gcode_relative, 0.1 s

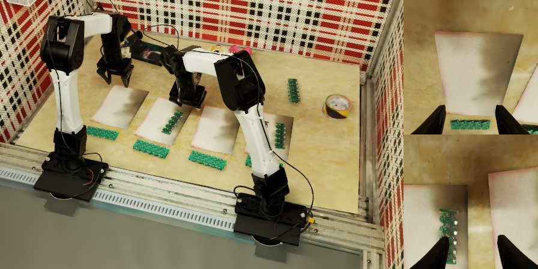R 304 23 69, 26 0 -97, -9 -100 -2, 58. L 333 290 90, -1 1 -100, 0 -100 -1, 58. Camera -705 -290 1068, 66 18 -73, 26 -97 0

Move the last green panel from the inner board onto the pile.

T1 G91 G1 X-5.3 Y8.9 Z-0.8 A0.0 B0.1 C-0.7 S57.9
T2 G91 G1 X0.0 Y0.0 Z0.0 A0.0 B0.0 C0.0 S57.7
